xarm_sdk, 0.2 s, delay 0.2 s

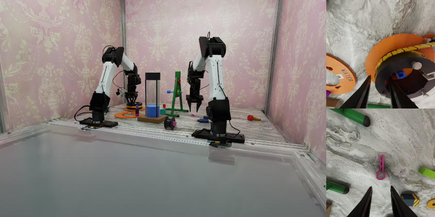R 353 -129 44, 19 6 -98, 28 -96 -1, 37. L 398 330 48, -1 2 -100, 99 14 -1, 37. Camera -796 -343 273, 92 33 -19, 34 -94 0
right.set_servo_cartesian([353.4, -129.0, 43.7, -179.5, -11.4, 16.1])
right.set_gripper_position(337)
left.set_servo_cartesian([398.4, 330.0, 47.5, -179.7, -1.4, 97.8])
left.set_gripper_position(339)

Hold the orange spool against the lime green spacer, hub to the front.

right.set_servo_cartesian([355.0, -127.5, 61.4, -178.8, -13.4, 15.9])
right.set_gripper_position(335)
left.set_servo_cartesian([398.6, 330.0, 47.7, -179.7, -1.4, 97.8])
left.set_gripper_position(342)
